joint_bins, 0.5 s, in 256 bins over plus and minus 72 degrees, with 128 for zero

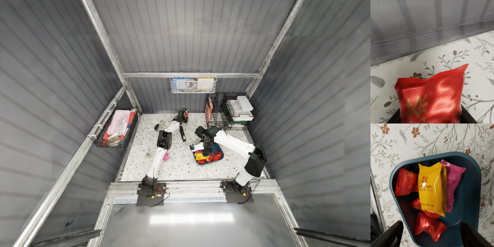R joints 44 96 84 -75 -1 -50, 217 -83 140, -1 5 -100, 100 7 0, 69. L joints -21 161 140 -15 1 1, 670 56 17, 74 -29 -60, -36 -93 1, 49. Camera -114 66 882, 63 -1 -78, -2 -100 0

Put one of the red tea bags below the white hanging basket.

128 128 128 128 128 128 202 128 127 127 129 128 128 113
